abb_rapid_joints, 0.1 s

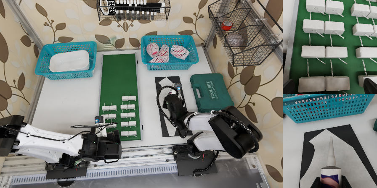R joints 30 73 9 33 33 24, 295 -236 71, 89 -10 -44, -17 -98 -10, 25. L joints -94 73 33 -46 -43 -95, 105 109 68, 67 -11 -73, 1 -99 15, 94. Camera -161 -40 851, 52 -3 -85, -7 -100 0
T_ROB_R: MoveAbsJ [30.2,73.0,9.5,32.6,33.1,23.7], vmax, fine, tool0;
T_ROB_R: g_MoveTo 25.4;
T_ROB_L: MoveAbsJ [-94.1,73.3,33.2,-46.1,-43.5,-95.5], vmax, fine, tool0;
T_ROB_L: g_MoveTo 93.5;

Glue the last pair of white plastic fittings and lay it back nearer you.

T_ROB_R: MoveAbsJ [30.2,75.2,9.4,32.9,32.9,23.7], vmax, fine, tool0;
T_ROB_R: g_MoveTo 0.0;
T_ROB_L: MoveAbsJ [-92.7,54.4,30.3,-46.8,-42.6,-93.5], vmax, fine, tool0;
T_ROB_L: g_MoveTo 94.0;
